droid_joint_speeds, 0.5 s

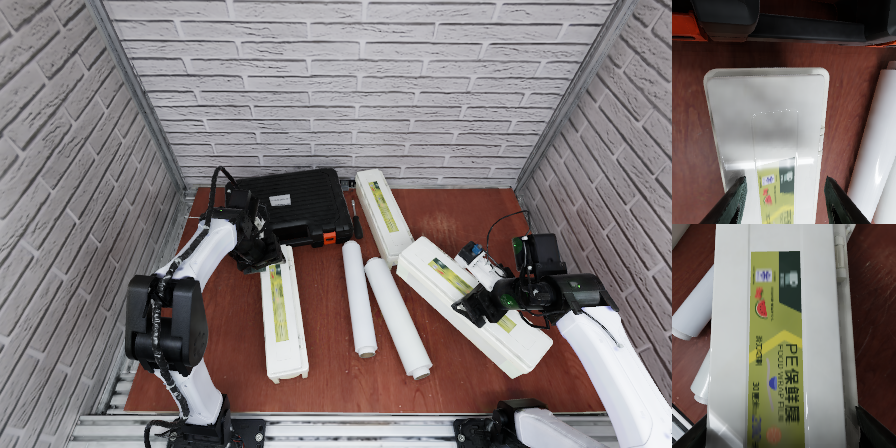R joints 5 60 60 -62 -19 -32, 240 -234 202, 41 35 -84, 65 -76 0, 87. L joints -5 101 80 -54 18 -20, 371 215 117, 19 -32 -93, 18 -92 36, 52. Camera -111 63 885, 62 -1 -78, 0 -100 1

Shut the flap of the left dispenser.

[0.00, 0.00, 0.00, 0.00, 0.00, 0.00, 0.22, -0.15, -0.21, 0.11, -0.28, -0.30, -0.11, 0.47]
